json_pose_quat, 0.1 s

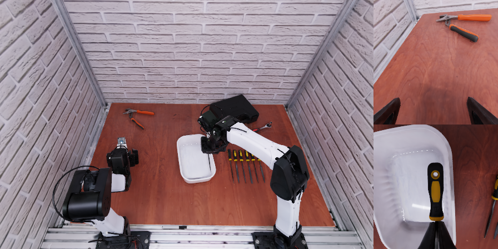R 346 -39 118, 19 13 -97, 6 -99 -12, 3. L 371 373 55, 83 30 -47, 24 -95 -19, 85. Camera -118 66 886, 63 0 -78, 0 -100 1
{"right": {"position": [0.346, -0.039, 0.118], "rotation": [0.065, -0.993, -0.021, -0.099], "gripper": 0.003}, "left": {"position": [0.371, 0.373, 0.055], "rotation": [0.144, -0.857, -0.057, -0.492], "gripper": 0.085}}

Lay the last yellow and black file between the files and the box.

{"right": {"position": [0.344, -0.075, 0.129], "rotation": [0.045, -0.993, -0.026, -0.111], "gripper": 0.000}, "left": {"position": [0.371, 0.373, 0.056], "rotation": [0.145, -0.856, -0.057, -0.492]}}
